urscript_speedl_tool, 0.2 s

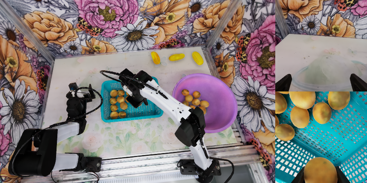R -11 706 263, -5 100 1, 72 3 69, 45. L -329 706 354, -20 23 95, 98 -1 21, 93. Camera 822, -1 91 42, 100 1 0

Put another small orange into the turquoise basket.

speedl(in_tool([0.006, -0.009, 0.022, -0.01, -0.01, 0.01]), a=5) # right
rq_move(145) # right
speedl(in_tool([0.000, 0.000, 0.000, 0.00, 0.00, 0.00]), a=5) # left
rq_move(0) # left
